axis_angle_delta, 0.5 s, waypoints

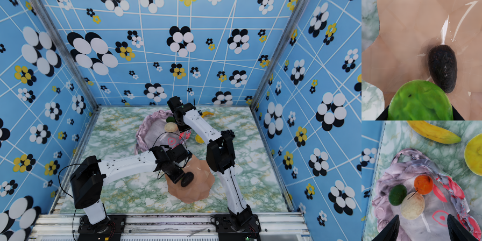R 482 -62 131, 46 -5 -89, -83 -39 -40, 64. L 202 -28 89, 14 -23 -96, -77 -64 4, 60. Camera -116 -48 888, 64 0 -77, 0 -100 0

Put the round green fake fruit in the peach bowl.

right position: 1.2 0.0 -2.0; rotation: -0.61 -0.08 -0.79 3.0; gripper: 6.4
left position: 0.1 0.1 -1.4; rotation: -0.43 -0.78 -0.46 1.4; gripper: 1.9
